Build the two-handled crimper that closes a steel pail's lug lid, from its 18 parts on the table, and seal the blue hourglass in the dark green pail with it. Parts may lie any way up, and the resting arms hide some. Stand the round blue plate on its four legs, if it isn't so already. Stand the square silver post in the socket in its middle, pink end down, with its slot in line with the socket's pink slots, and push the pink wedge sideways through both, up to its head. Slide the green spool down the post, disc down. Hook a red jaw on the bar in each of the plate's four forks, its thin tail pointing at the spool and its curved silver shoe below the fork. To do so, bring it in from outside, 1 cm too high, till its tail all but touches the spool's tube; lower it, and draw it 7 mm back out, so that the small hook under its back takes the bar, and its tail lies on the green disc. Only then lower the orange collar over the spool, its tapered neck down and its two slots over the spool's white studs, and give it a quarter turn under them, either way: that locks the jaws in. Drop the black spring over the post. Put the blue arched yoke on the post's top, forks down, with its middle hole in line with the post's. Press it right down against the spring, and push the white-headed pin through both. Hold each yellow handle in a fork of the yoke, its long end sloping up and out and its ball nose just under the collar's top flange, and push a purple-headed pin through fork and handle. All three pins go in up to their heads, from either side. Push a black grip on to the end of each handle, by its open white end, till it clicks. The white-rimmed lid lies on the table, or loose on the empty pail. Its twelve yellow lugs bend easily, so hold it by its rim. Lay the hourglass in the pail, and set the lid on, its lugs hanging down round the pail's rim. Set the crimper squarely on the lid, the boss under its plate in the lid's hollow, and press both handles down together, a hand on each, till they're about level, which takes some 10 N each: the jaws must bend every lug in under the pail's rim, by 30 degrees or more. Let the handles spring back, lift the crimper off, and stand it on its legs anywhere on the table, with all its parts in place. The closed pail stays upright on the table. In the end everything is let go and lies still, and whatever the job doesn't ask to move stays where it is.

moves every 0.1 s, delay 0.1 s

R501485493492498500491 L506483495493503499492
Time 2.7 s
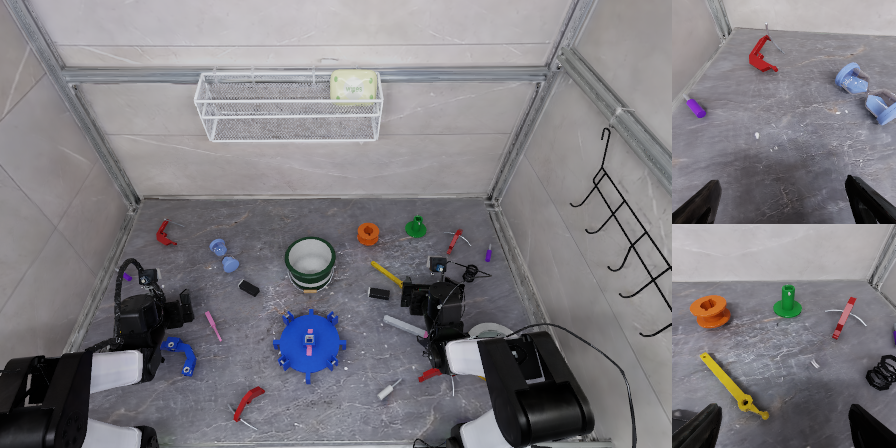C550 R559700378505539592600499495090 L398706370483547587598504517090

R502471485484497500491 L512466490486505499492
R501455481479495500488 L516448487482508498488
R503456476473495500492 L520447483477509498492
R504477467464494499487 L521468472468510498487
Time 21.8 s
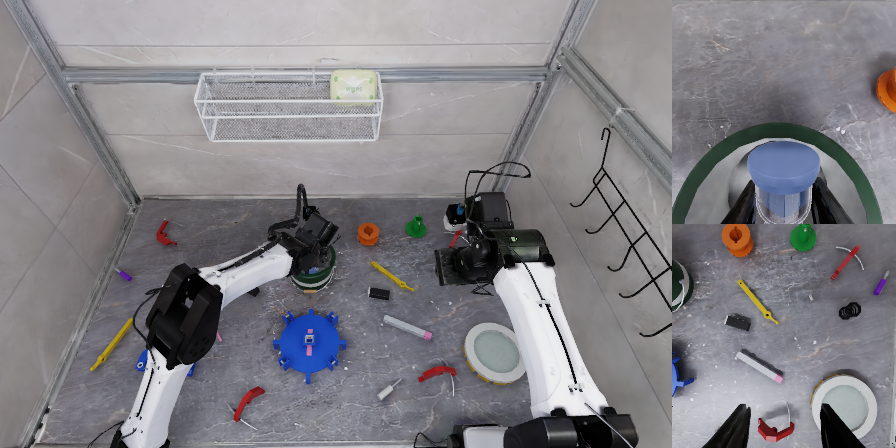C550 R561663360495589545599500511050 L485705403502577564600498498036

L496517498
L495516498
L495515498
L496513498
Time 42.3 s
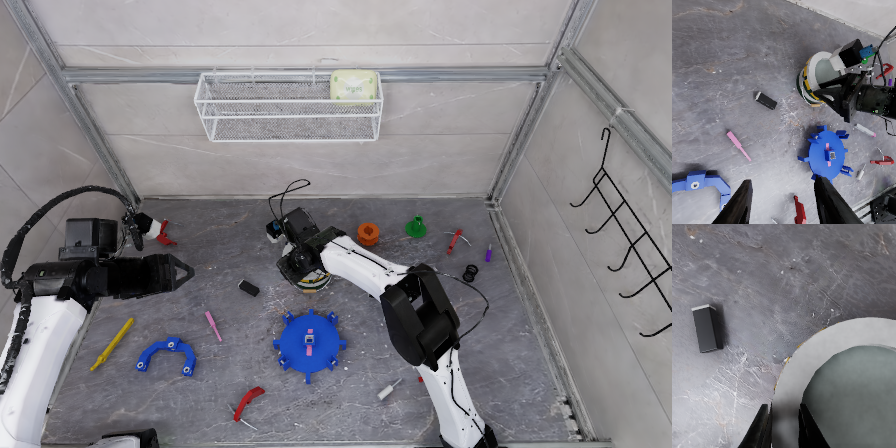C550 R474701388464585538571499570020 L425661356541574554589456492044

R503503497
R503503497
R503503497
R503503497
R502503497498500499514
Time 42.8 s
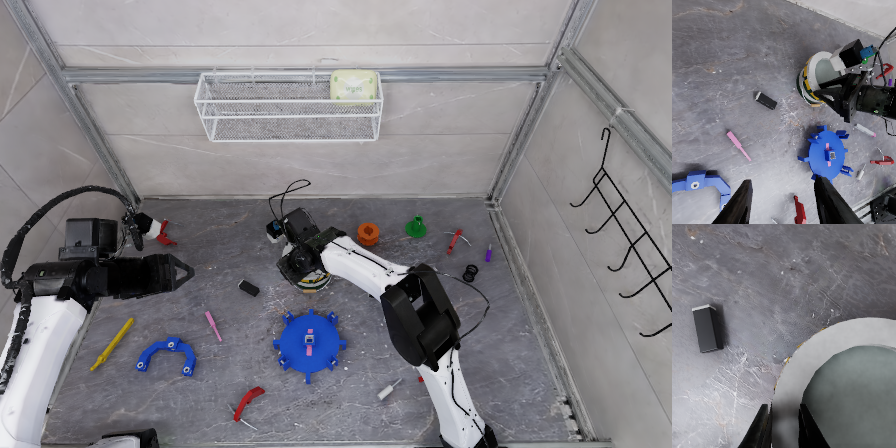C550 R474701388464585538571499570020 L425661356541574554589456492044

R502503497498500499510
R502502498498501499507
R503502500
R504502500
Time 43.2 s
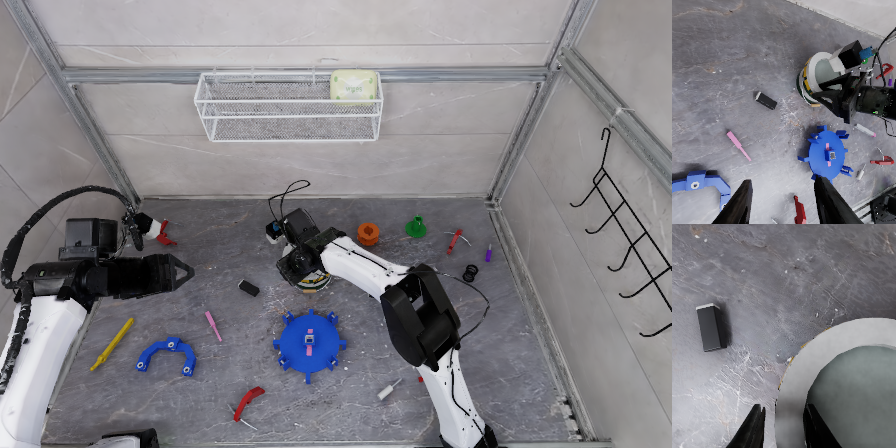C550 R473702387463585537570500571030 L425661355541574554589456492044

R503501500
R507490494
R512478489
R516467485
R516457484
R523464484500498499500
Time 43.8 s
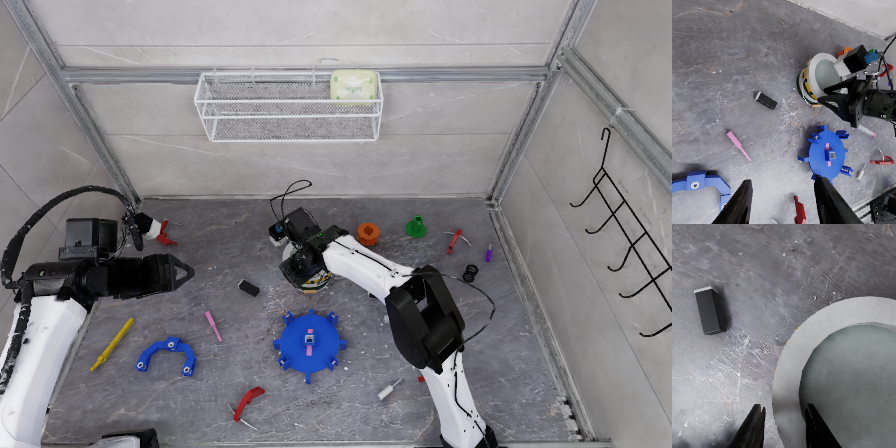C550 R477699383467588534571499570030 L425661355541574554589456492044

R530476485498496496500
R533490488497495494500
R537500489495493492500
R537502487495492492500
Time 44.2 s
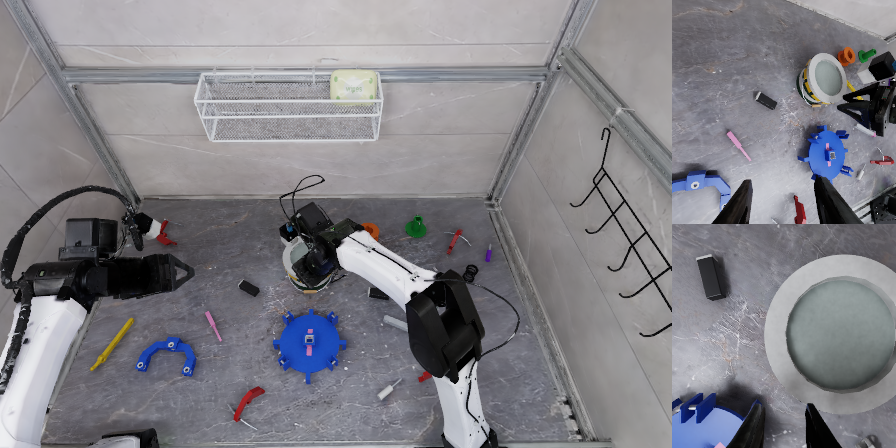C550 R487695378473592529570498571030 L425661355541574554589456492044

R536500487496491493500
R535498487496490493500
R535497488497490493500
R534498488497490493500
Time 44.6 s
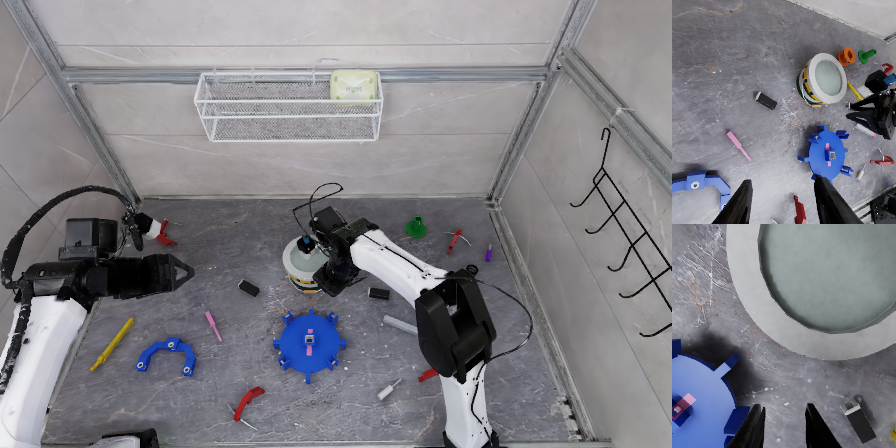C550 R501699372484597518566497575030 L425661355541574554589456492044

R537500487496490492500
R538501488496490492500
R538501490496490492500
R539502489496490491500
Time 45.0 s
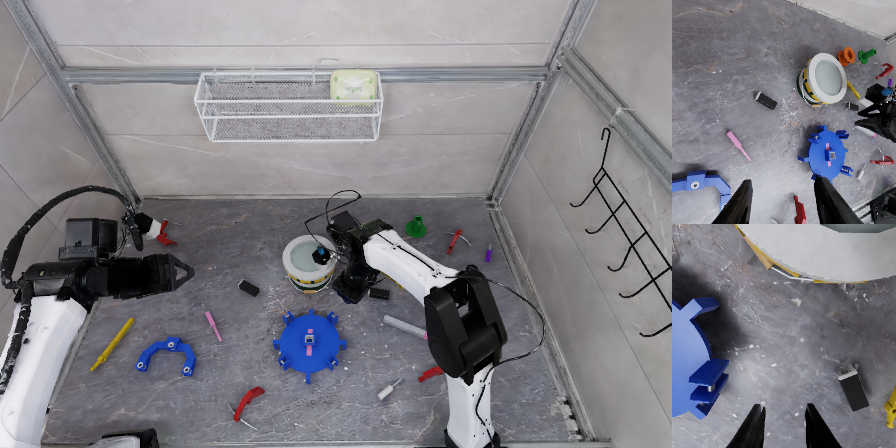C550 R513702367493599508560498580030 L425661355541574554589456492044

R539503489496490491500
R539503489497490490500
R540503489496490490500
R540503490496490490500
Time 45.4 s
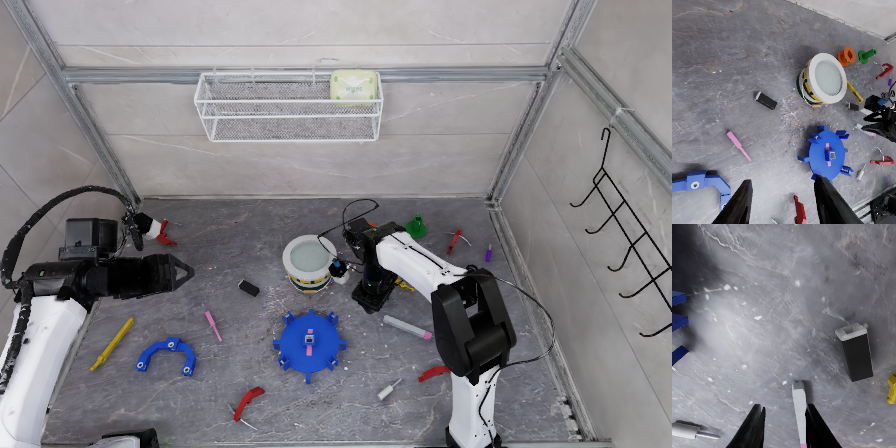C550 R526706363504600499554499584030 L425661355541574554589456492044

R537503491497491491500
R527500494499492494500
R522498496499493495500
R519497498500493496500
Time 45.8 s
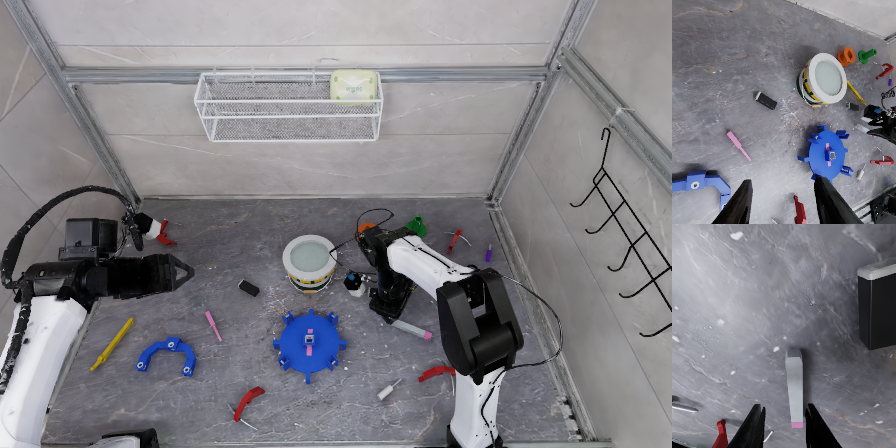C550 R536709358514599492548500588030 L425661355541574554589456492044

R519498498500494496500
R518499497500495496500
R515497499500496497500
R512497500501496498500
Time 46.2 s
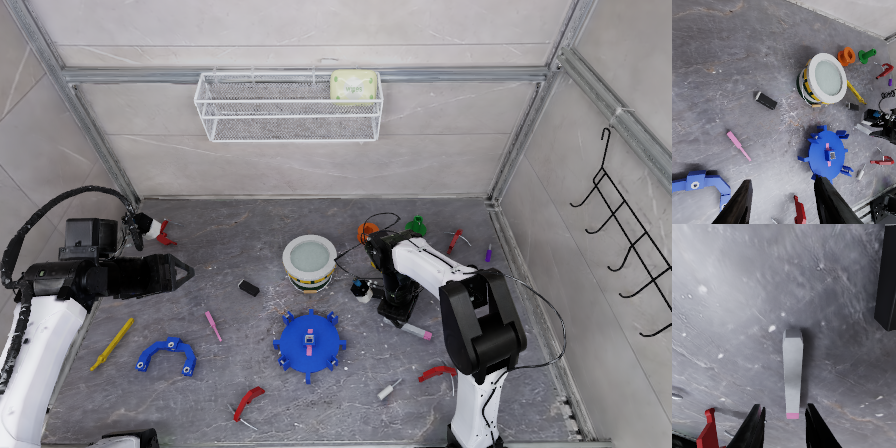C550 R542710356519598490545501589030 L425661355541574554589456492044

R511496501501496498500
R510497500501497498500
R510497501501497498500
R509497500501497499500
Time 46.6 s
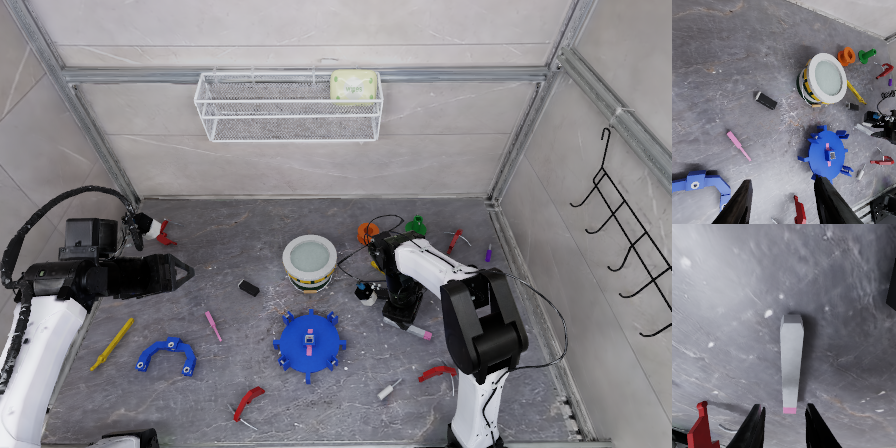C550 R545711356522597488543501590030 L425661355541574554589456492044

R507496501
R504495502
R502494503503498500500
R501495503503499501500
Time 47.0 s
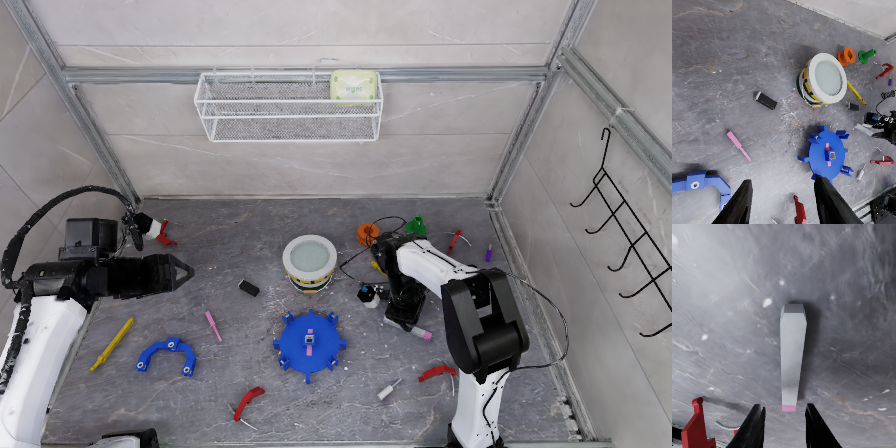C550 R546712355524596488542501591030 L425661355541574554589456492044

R501495503503499501500
R501496504
R500498504
R500500503
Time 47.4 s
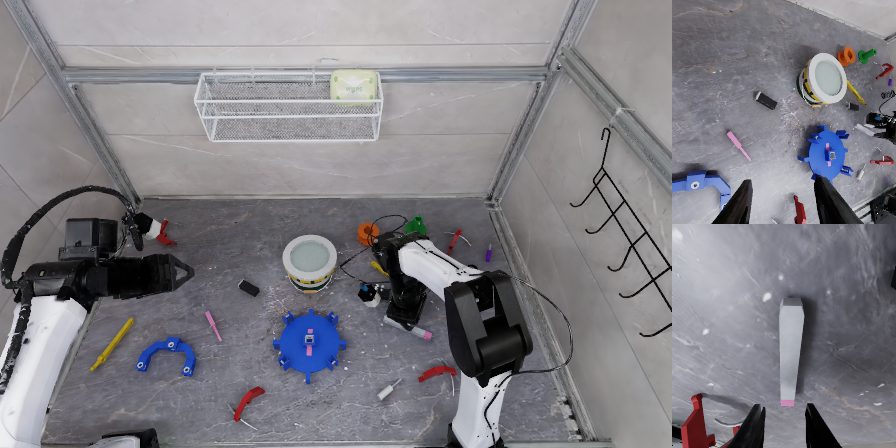C550 R547710355523597489541500591030 L425661355541574554589456492044

R499500502
hold
hold
hold
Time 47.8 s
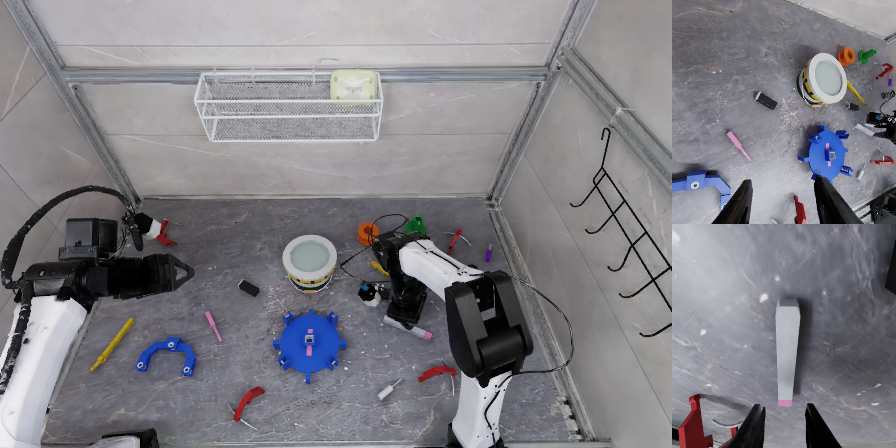C550 R547710356523597490541500591030 L425661355541574554589456492044

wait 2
R502508499
R504515499
R505519499
R504517501
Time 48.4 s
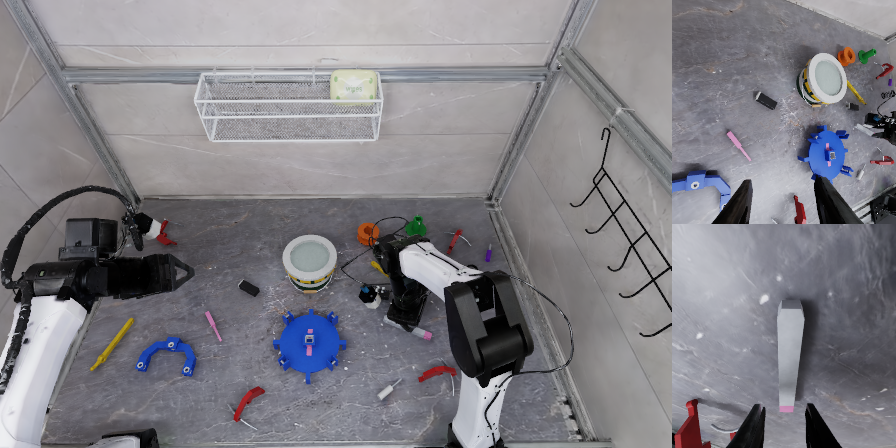C550 R547713355523597490541500591030 L425661355541574554589456492044

R502514503
R501513502
R502514501
R503515500
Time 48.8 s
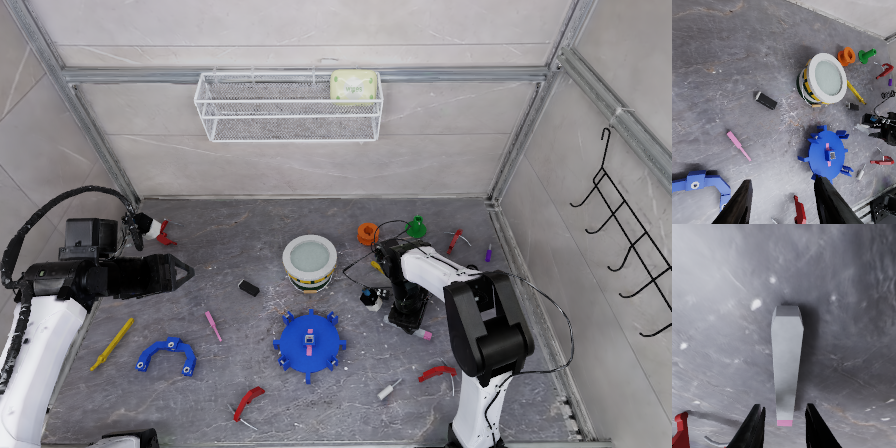C550 R548715355522597492541498591030 L425661355541574554589456492044

R503515499
R503516499
R502514499
R502512499497500499500
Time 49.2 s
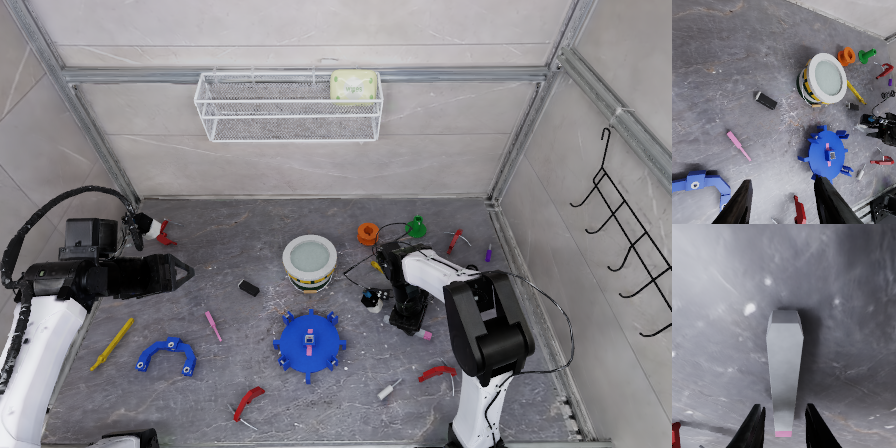C550 R549718355522597493541498591030 L425661355541574554589456492044

R502510499497500499500
R502510498496500499500
R502509498497500499500
R502509498497500499500
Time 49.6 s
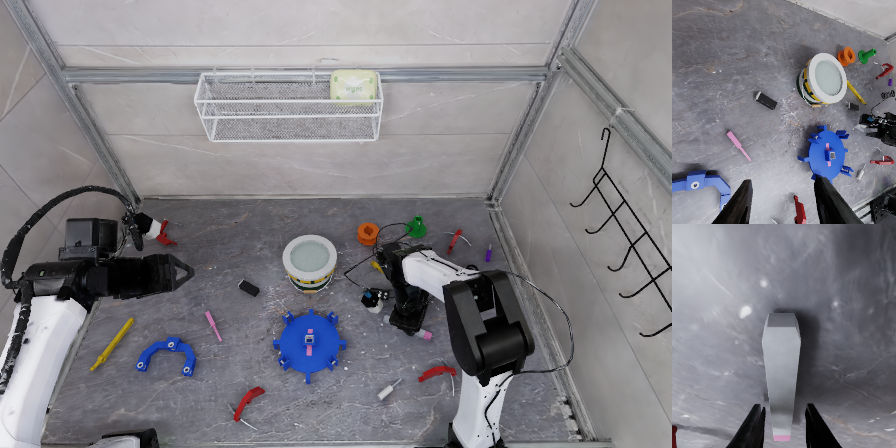C550 R549718355522597493541498591030 L425661355541574554589456492044

R501507499
R501504499
hold
hold
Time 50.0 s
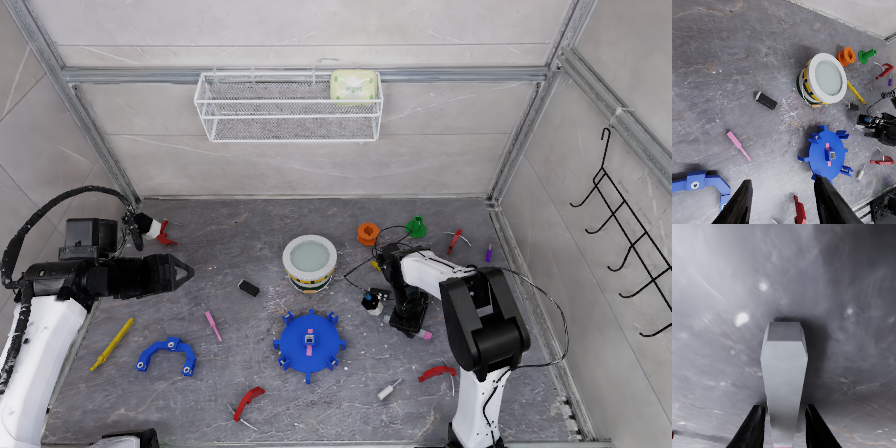C550 R549720355523597491541499591030 L425661355541574554589456492044

hold
R500500500499500500495
R500500500499500500495
R500500500500500500495
R500500500500500500495
